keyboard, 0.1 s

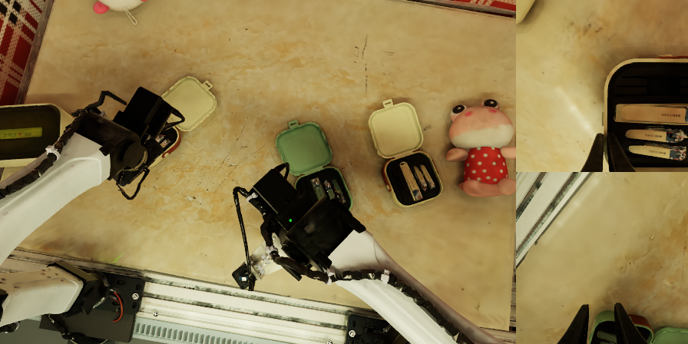R 50 662 -11, -13 99 -10, -58 1 82, 23. L -253 703 158, -25 96 15, 70 7 71, 3. Camera 750, 0 98 18, 100 0 0

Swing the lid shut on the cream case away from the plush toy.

R> x1 L> d7 f1 s6 e8 x3
